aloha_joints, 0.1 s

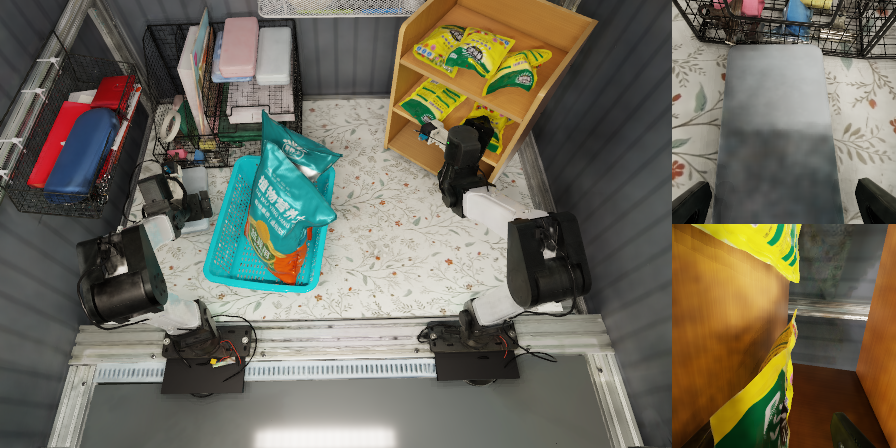R joints 9 85 44 28 42 -82, 430 -341 211, 83 -53 -20, 17 -10 98, 61. L joints 17 85 33 6 6 7, 354 390 51, 69 9 -72, 14 -99 1, 89. Camera -186 -5 936, 46 1 -89, -2 -100 -2
[0.292, 1.476, 0.575, 0.099, 0.097, 0.115, 1.00, 0.163, 1.486, 0.765, 0.486, 0.733, -1.423, 0.68]

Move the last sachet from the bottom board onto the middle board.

[0.295, 1.489, 0.582, 0.106, 0.094, 0.112, 1.00, 0.158, 1.476, 0.823, 0.336, 0.716, -1.374, 0.69]
